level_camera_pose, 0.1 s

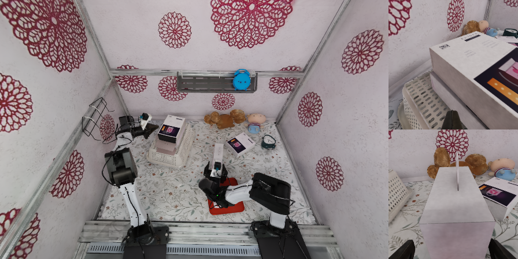R 121 820 432, 18 13 98, 98 3 -18, 76. L -237 749 657, 81 27 52, 55 -2 -84, 0. Camera 937, 0 76 65, 100 0 0
R530705358518513598598503482076 L441687414581527552555498416000

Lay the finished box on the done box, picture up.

R531708361517514598599498483075
